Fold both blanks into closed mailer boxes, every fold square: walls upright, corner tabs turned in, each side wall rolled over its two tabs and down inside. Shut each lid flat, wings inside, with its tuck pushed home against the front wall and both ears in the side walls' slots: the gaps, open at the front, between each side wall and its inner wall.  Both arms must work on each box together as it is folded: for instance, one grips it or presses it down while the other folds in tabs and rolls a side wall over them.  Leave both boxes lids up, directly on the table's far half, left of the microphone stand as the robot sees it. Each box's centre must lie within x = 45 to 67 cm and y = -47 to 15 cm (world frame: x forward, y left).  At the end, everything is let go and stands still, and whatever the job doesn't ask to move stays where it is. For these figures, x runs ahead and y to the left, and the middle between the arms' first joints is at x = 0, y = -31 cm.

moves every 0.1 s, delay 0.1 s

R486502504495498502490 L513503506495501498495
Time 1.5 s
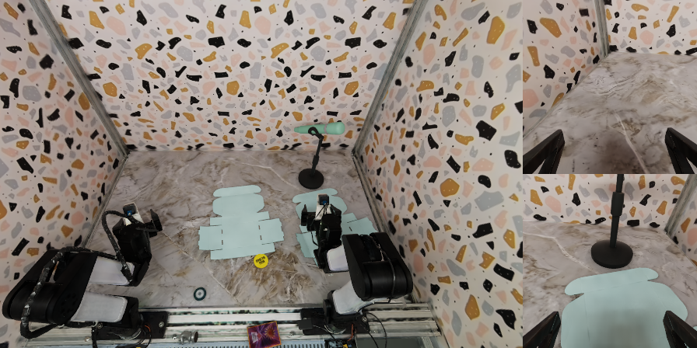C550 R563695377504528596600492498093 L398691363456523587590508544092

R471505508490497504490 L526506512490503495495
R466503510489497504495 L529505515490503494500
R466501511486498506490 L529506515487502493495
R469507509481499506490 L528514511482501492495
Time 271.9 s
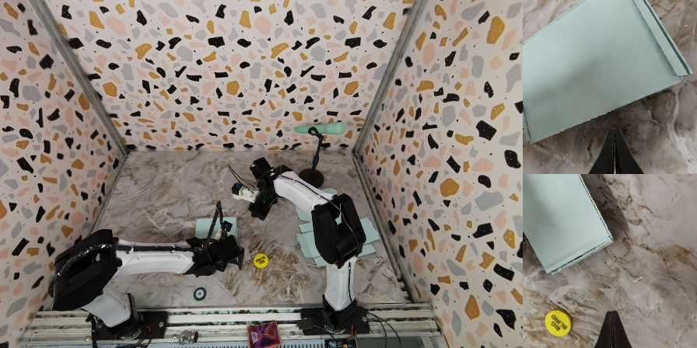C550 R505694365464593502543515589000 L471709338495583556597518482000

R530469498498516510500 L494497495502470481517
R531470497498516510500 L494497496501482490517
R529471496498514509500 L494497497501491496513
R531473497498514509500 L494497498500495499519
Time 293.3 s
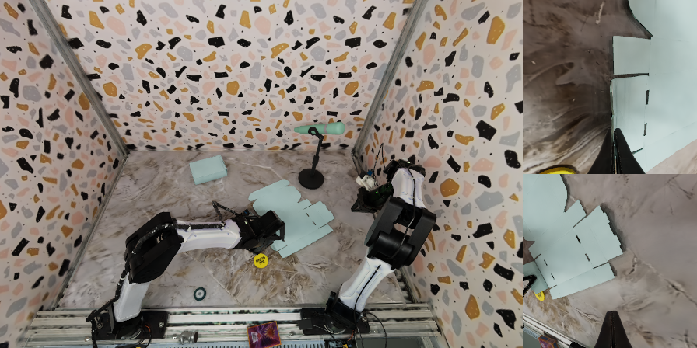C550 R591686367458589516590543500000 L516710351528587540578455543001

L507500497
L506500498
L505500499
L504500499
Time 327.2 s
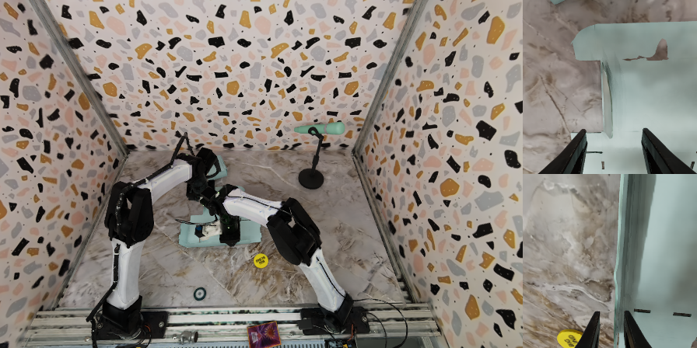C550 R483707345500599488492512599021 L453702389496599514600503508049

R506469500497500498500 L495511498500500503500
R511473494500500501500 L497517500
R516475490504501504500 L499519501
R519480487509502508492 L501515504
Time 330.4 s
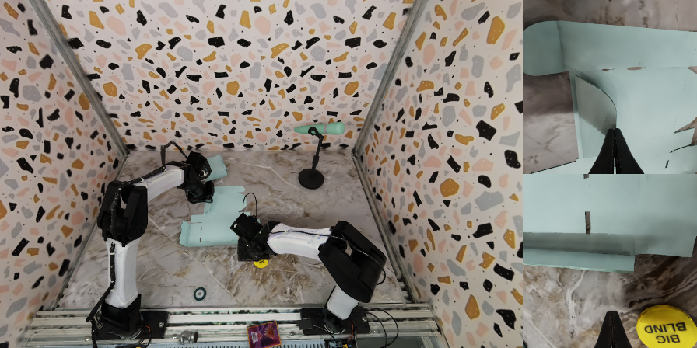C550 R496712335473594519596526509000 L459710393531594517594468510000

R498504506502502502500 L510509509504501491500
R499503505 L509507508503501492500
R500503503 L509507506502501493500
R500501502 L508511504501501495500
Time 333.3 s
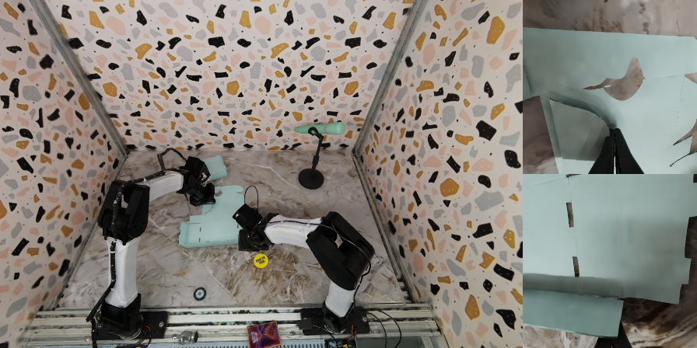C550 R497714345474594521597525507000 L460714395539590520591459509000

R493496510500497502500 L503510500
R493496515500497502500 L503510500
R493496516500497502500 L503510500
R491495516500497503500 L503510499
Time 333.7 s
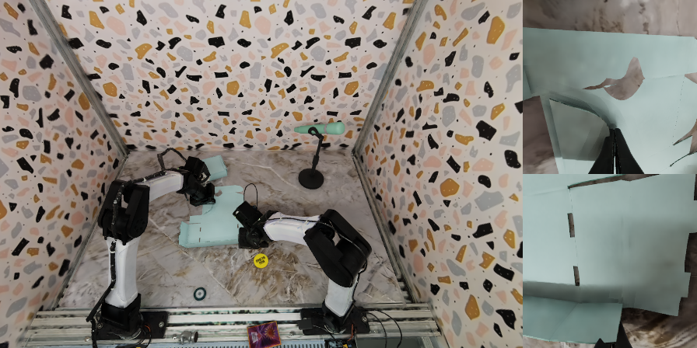C550 R496715349475594521597524507000 L460714395539590520591459509000

R489495515500497503500 L503510500
R487495514500497502500 L503510500
R485495513500497502500 L503510500
R484495510500497502500 L503510500
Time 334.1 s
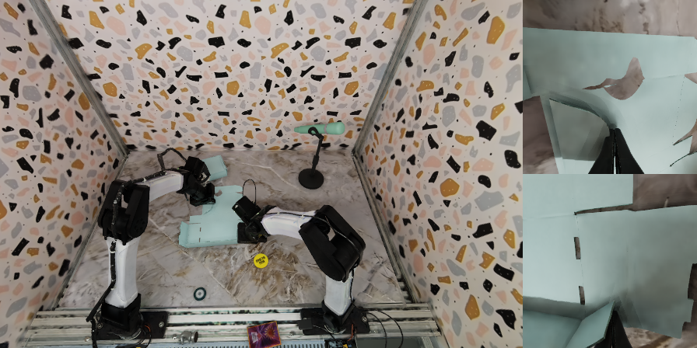C550 R494715353474594521597525508000 L460714395539590520591459509000

R484495508500497502500 L503510500
R484495506500498502500 L503510500
R484496504500498502500 L503510500
R487496501500498502500 L503510500
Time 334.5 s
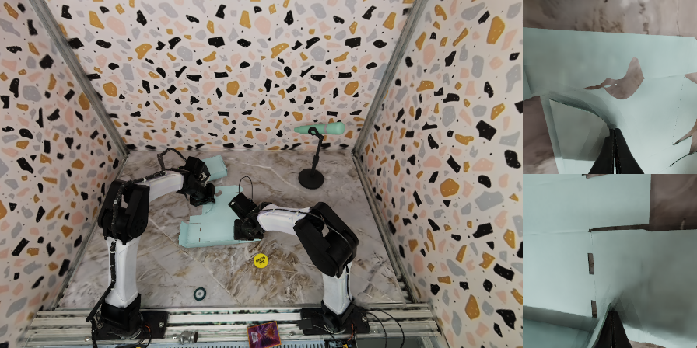C550 R491715356474594521597525508000 L460714395539590520591459509000

R490496500 L503510500
R491496499 L503510500
R491495500 L503510500
R503484505 L503510500
R515473510 L503510500
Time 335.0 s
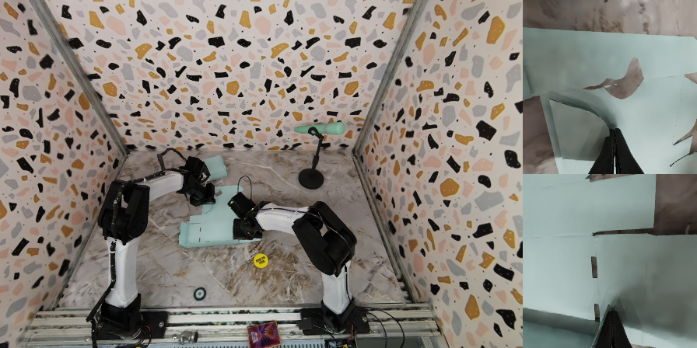C550 R491714356474594521597525508000 L460714395539590520591459509000

R518461524500498502514 L503510500
R517449538501498503510 L503510499
R502457546504497502520 L503510499
R492477542505496500511 L503510500
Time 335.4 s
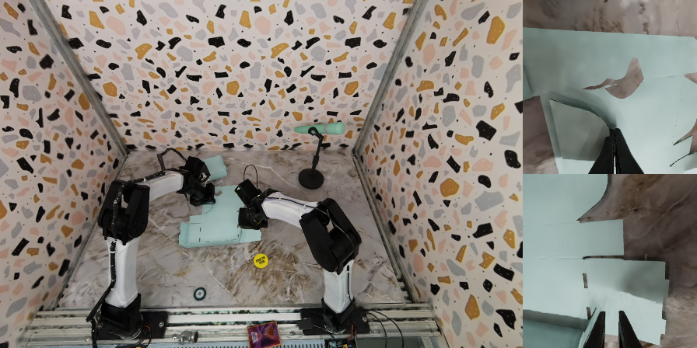C550 R496702368473593524596526506016 L460714395539590520591459509000

R489503534502495496507 L503510500
R495515518498496495500 L503510500
R495509522501497495514 L503510499
R495498532504498495513 L503510500
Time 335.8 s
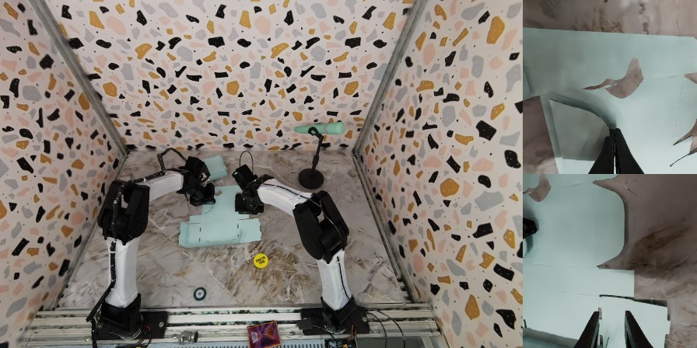C550 R492705376476594522597523509029 L460714395539590520591459509000

R492493542507499496507 L503510500
R494497546507499495513 L503510500
R497502543506500494513 L503510500
R498503539505500494507 L503510500
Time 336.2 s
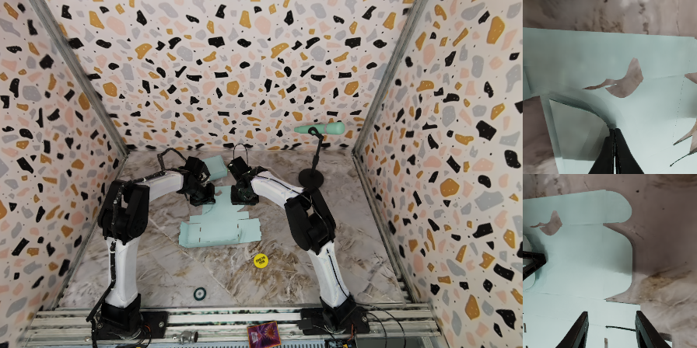C550 R487704390478593529597520510048 L460714395539590520591459509000

R500511523504499495500 L503510500
R502516509502499496500 L503510500
R502518501501499497500 L503510500
R501515501 L503510500
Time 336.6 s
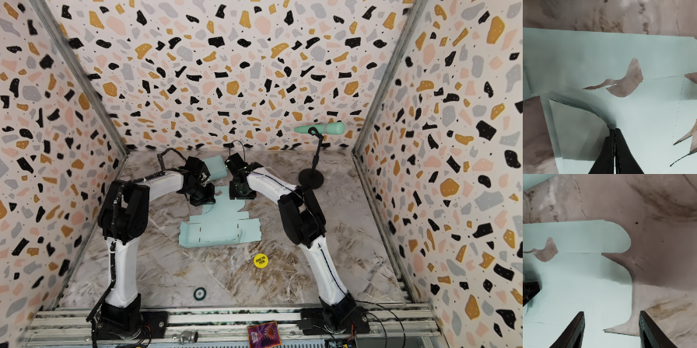C550 R487707395482593531598516510048 L460714395539590520591459509000

R500512502 L503510500
R499512502 L503510500
R498513502 L503510500
R498516502 L503510500
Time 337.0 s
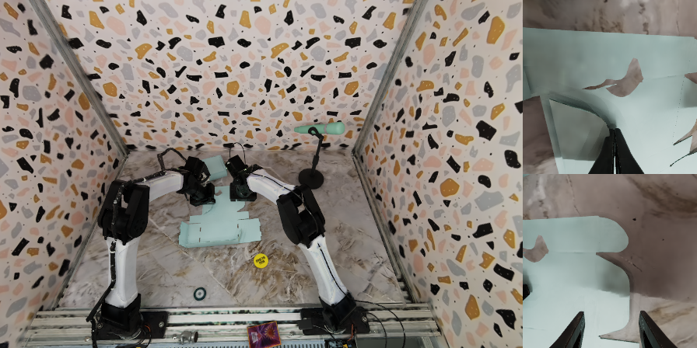C550 R488710395482593531598515510048 L460714395539590520591459509000

R498515502 L503510500
R498514502 L503510500
R498514502 L503510500
R498511502 L503510500
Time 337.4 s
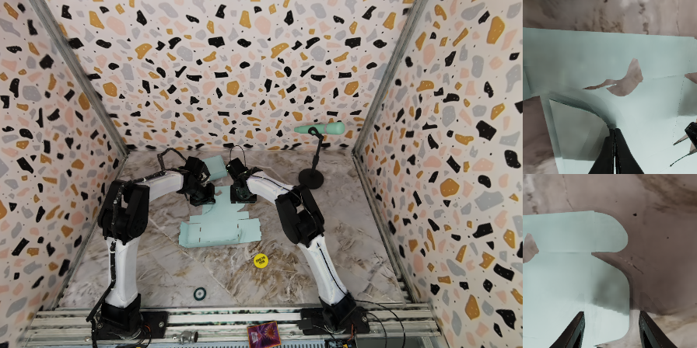C550 R488713395483593531598515510048 L460714395539590520591459509000

R498511502 L503510500
R498511502 L503510500
R499509502 L503510500
R499508502 L503510500
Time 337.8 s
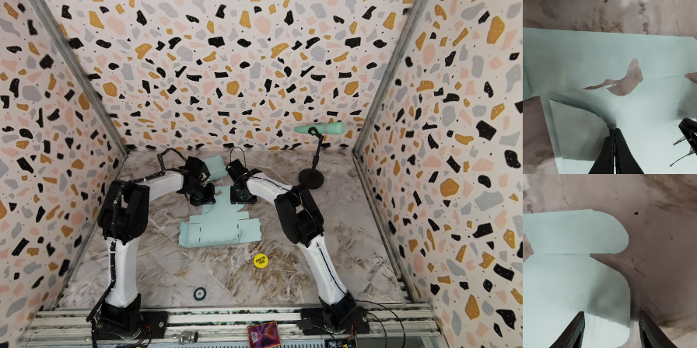C550 R487715395482593531598515510048 L460714395539590520591459509000

R499506501 L502510500
R499506501 L503510500
R499506500 L503510500
R499506501 L503510499
R499505500 L503510500
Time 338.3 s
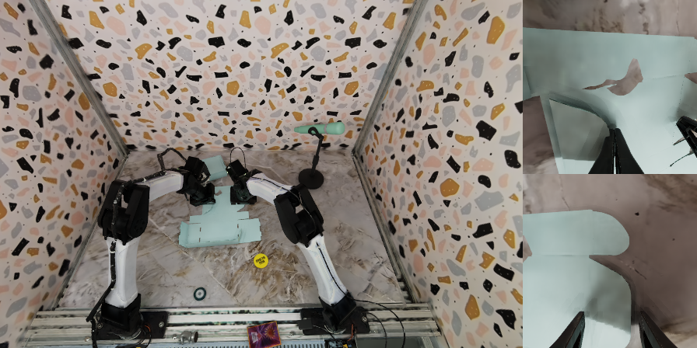C550 R487715396482593532598515510048 L460714395539590520591459509000

R500505500 L502510500
R501505499 L503510500
R501505498 L503510500
R501505498 L503510500
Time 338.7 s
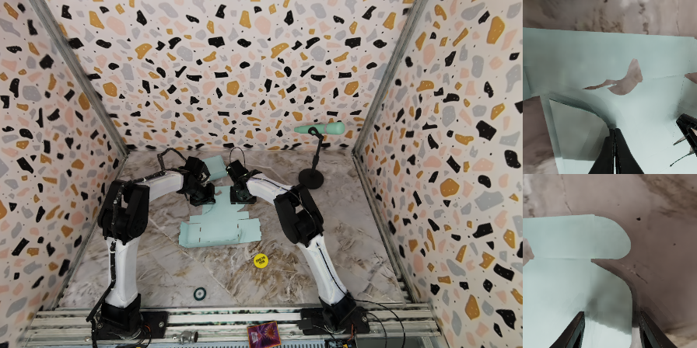C550 R487715396482593533598515511048 L460714395539590520591459509000

R501505497 L503510500
R502505497 L503510500
R498503496 L503510500
R494500495 L503510500
R493501495 L503510500
R492501495 L503510500
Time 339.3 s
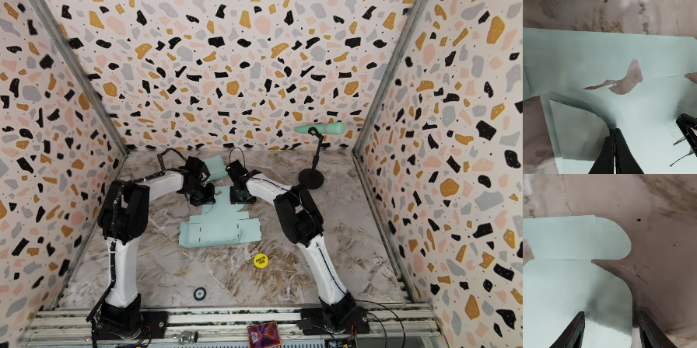C550 R487715396483592534598514511048 L460714395539590520591459509000

R491501495 L503510500
R490501495 L503510500
R491501495497501502494 L503510500
R492501495497501502494 L503510500
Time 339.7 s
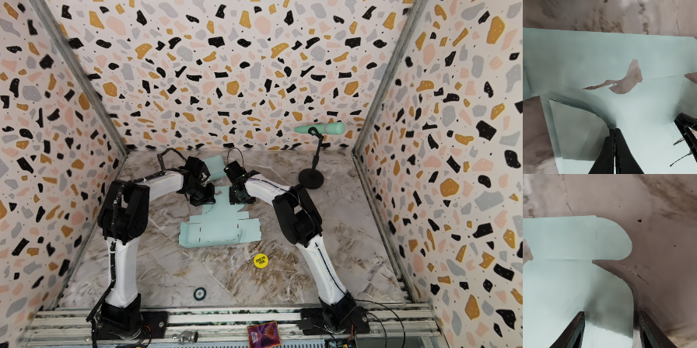C550 R487715397485592535599512511046 L460714395539590520591459509000

R493499495497500502494 L503510500
R493497495497500503500 L503510500
R493494495497500503500 L503510500
R493492495497500503500 L503510500
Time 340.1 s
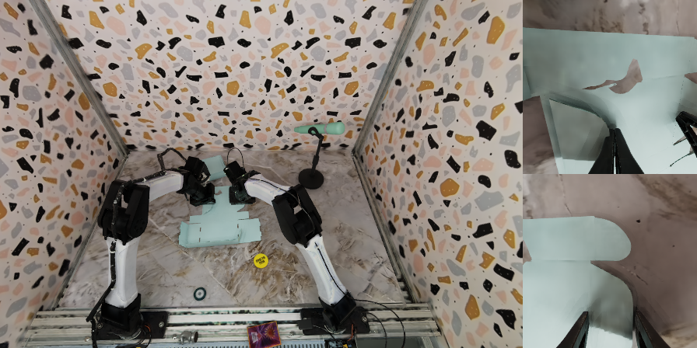C550 R487715397485592535599512511041 L460714395539590520591459509000

R492491495497500503500 L502510500
R492490494497500503500 L502510500
R491487495497500503493 L503510500
R490483495497500503493 L503510499
R488480495498500503494 L503510499
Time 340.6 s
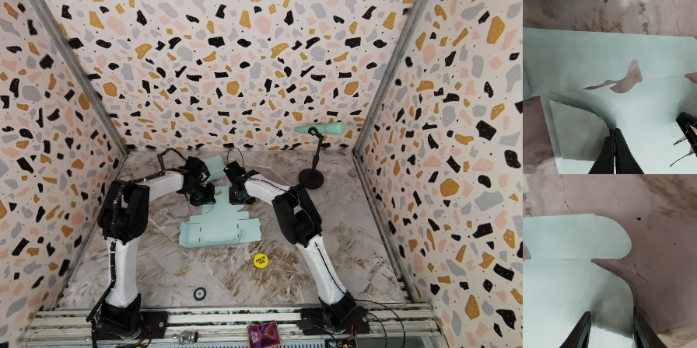C550 R486715396485593533599512511034 L460714395539590520591459509000

R487478497499500503500 L503510500
R487478498500500504500 L503510500
R487480499500500504500 L503510500
R487481499501500505500 L503510500
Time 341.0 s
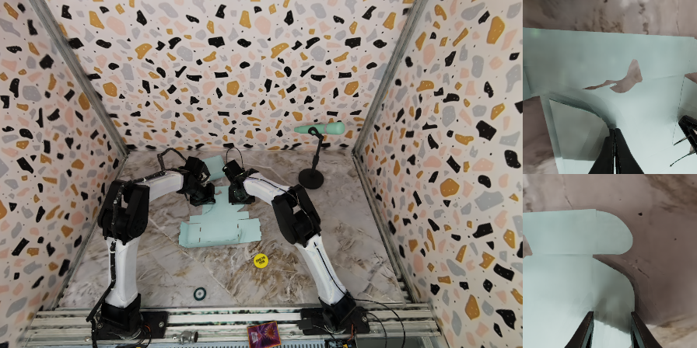C550 R487715395486594532599511510032 L460714395539590520591459509000

R487481499501500505500 L503510500
R487482499501500505500 L503510500
R487482499501499505500 L503510500
R488482500501499504500 L503510500
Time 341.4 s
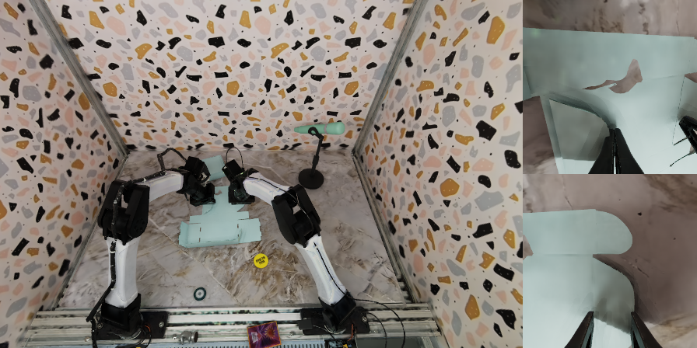C550 R486714395487594532599511510032 L460714395539590520591459509000

R488484500501499504500 L503510500
R489488500501499504500 L503510500
R491492500501499504500 L503510500
R494495500501499503500 L503510500
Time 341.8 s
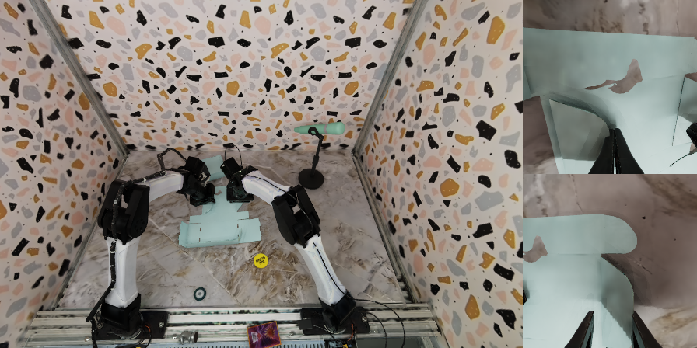C550 R483711394484594531599514511032 L460714395539590520591459509000

R500495504 L503510500
R508496507502502499500 L502510500
R510496508502502499500 L502510500
R510496508502502498500 L503510500
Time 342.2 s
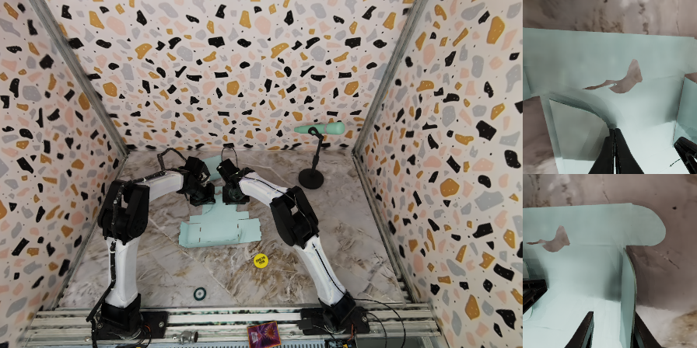C550 R480711393481593530598516513032 L460714395539590520591459509000

R510496507502502498500 L503510499
R507497505502502498500 L503510499
R504497502 L503510500
R501497500 L503510500
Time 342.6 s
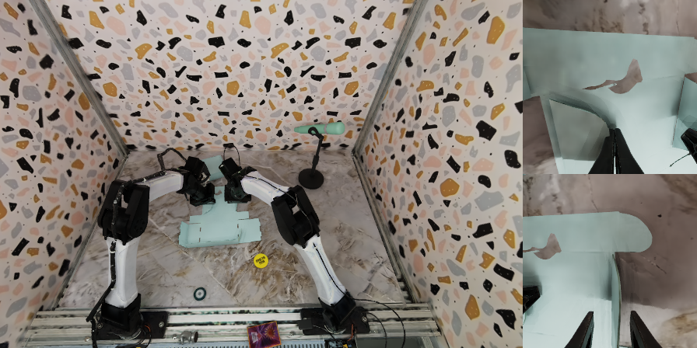C550 R482711394482593531598515511032 L460714395539590520591459509000

R500497499 L503510500
R500497499 L503510500
R499497499 L503510500
R499498498 L503510500
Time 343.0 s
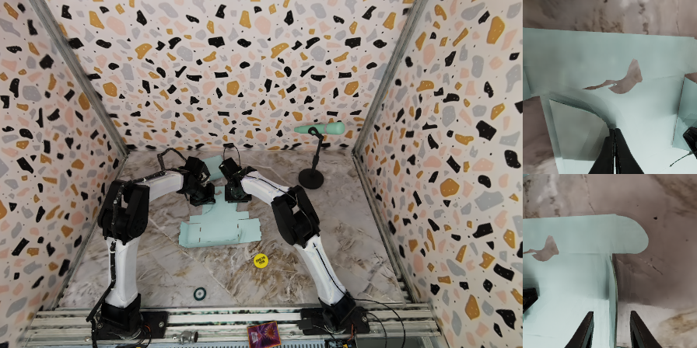C550 R483711395483593532598514511032 L460714395539590520591459509000

R499499498 L503510500
R499500498 L502510500
R500501498 L502510500
R500502498 L503510500
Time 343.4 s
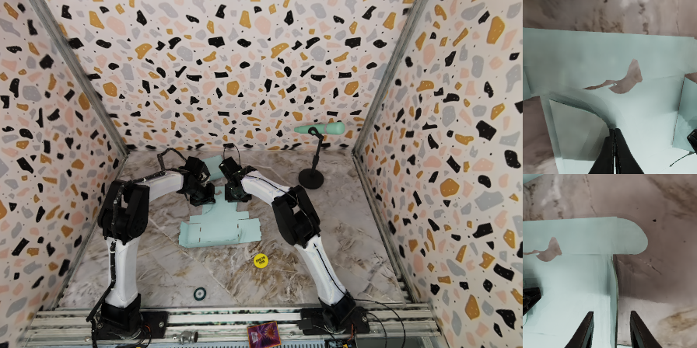C550 R483710395483593533598515511032 L460714395539590520591459509000

R500502498 L503510499
R500501498498499503500 L503510500
R501500499497499507500 L503510500
R500502498497499510500 L503510500
R501503501497499512500 L503510500
R501505503497499513500 L503510499
R498505504497499514500 L503510500
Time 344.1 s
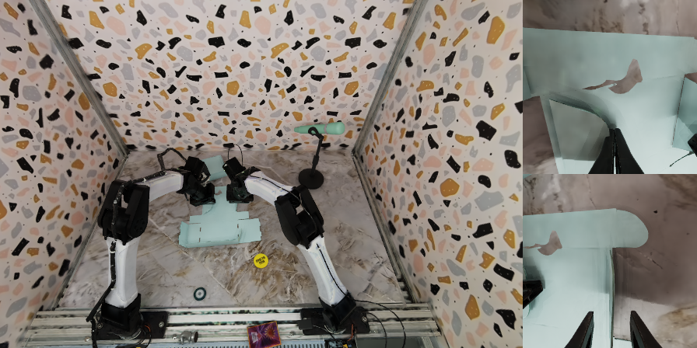C550 R484710394476592529597522510032 L460714395539590520591459509000

R497505503497499515500 L503510500
R496504503497499515500 L503510500
R495503503497499515500 L503510500
R495502503497498515500 L503510500
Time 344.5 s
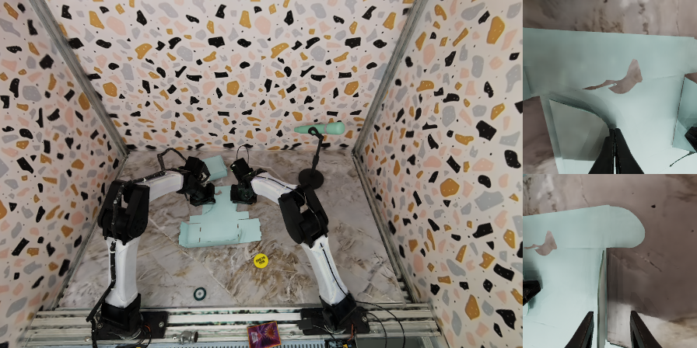C550 R485712394466590526594533509032 L460714395539590520591459509000

R495501503498498512500 L503510500
R495501502499499509500 L502510500
R495499502500499507488 L502510500
R495500501500499505488 L503510500
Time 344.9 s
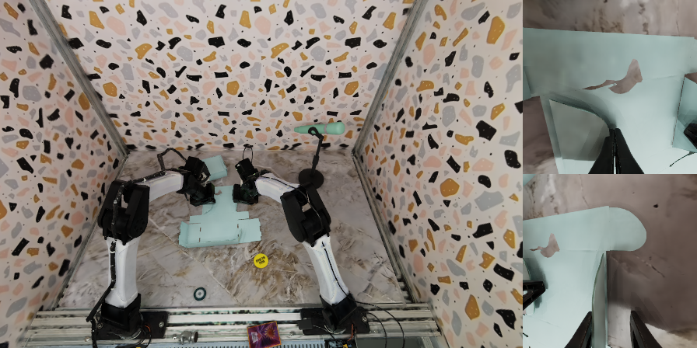C550 R484713394460588525592539509026 L460714395539590520591459509000

R497500501500499504494 L503510499
R497500501500499504500 L503510499
L503510500
L503510499
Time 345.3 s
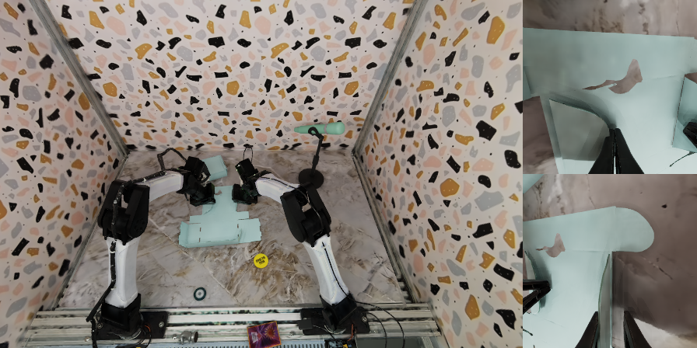C550 R483713394457587525590542510021 L460714395539590520591459509000

R501500501500500501489 L503510500
R501500501500500500489 L502510500
R501500500500500500495 L503510500
L503510500
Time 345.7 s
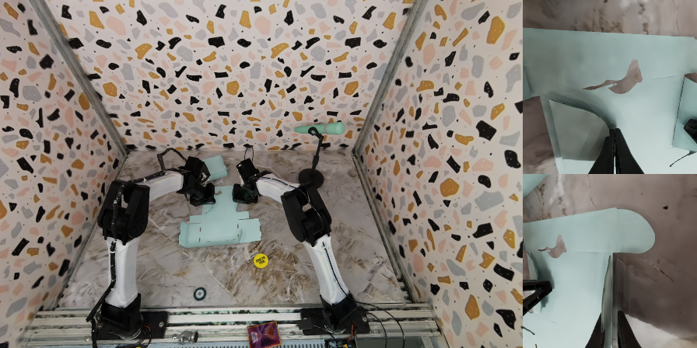C550 R483713395456586525590543510010 L460714395539590520591459509000

L503510499
L502510500
R500500500500500499490 L504496499
R500500500500500499490 L506482498
L506473498
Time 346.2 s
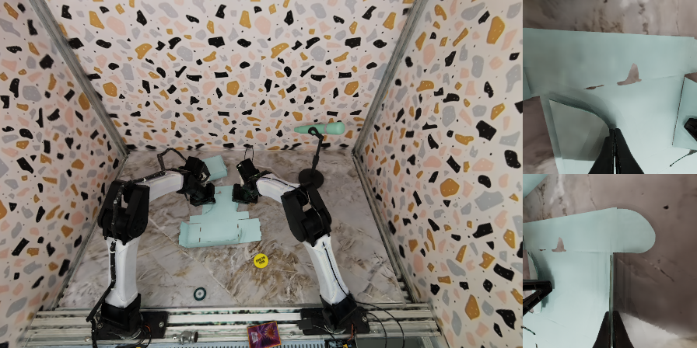C550 R483713395456586525590543509001 L460714395539590520591459509000

L507463498
L504469499501500504514
L502477500503500507510
L500481499504500510518
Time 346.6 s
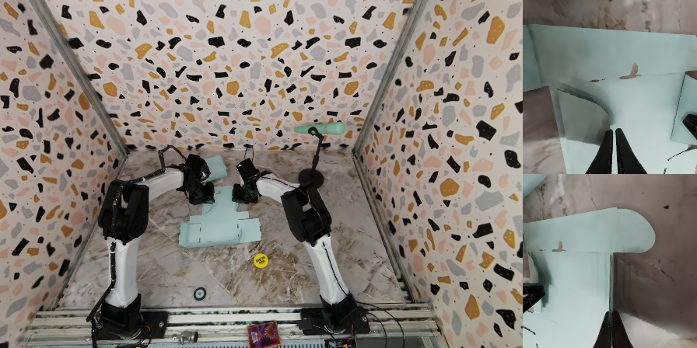C550 R483713395455586525589544510001 L460711394534593517593464511012

L496483499504499513509
L491482499504499515516
L488483498503498516511
L484484498503497517516
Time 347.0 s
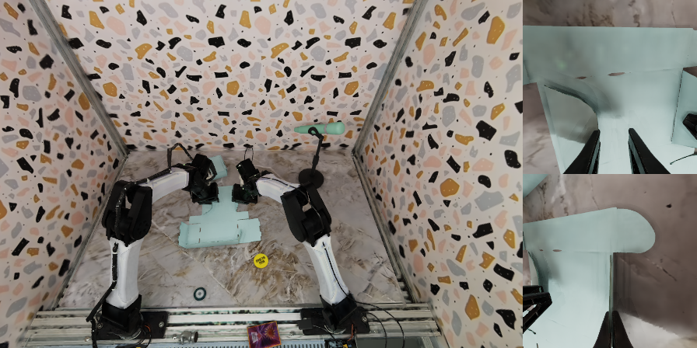C550 R482713394455586524589544510001 L462711393524595518596474507030

R503501500 L480485499503496518511
R504502501 L478486498503495520517
R505503501 L474488498502495521511
R505503501 L470490497501494523516
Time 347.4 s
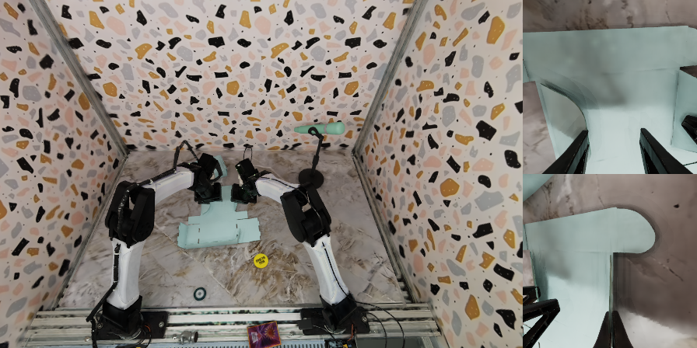C550 R482712394455586524589544510001 L462709393514597521599484506051

R505503501 L467493496501494524511
R505503500 L469496496500494520507
R500500501 L481497497500496512500
R496500499 L493500500500498505500
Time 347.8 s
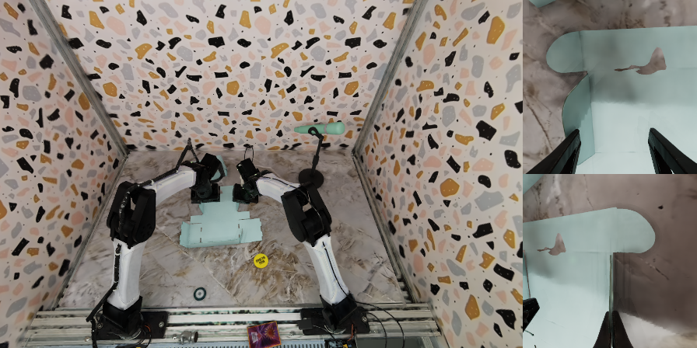C550 R484713395457587525590542509001 L454708391495598521599503510062

R496500499 L498504501
R496500499 L500508501
R496500499 L500510501
R496500499 L501511501
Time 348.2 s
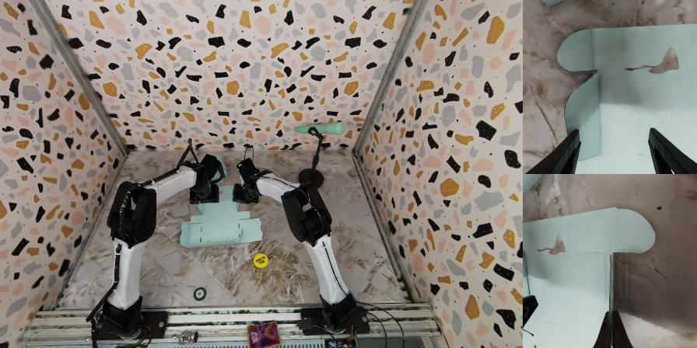C550 R484713395457587525590542509001 L454710391493598521599505511062

R497500499 L501510501
R497500499 L501509502
R497500499 L501509502
R497500499 L500509502
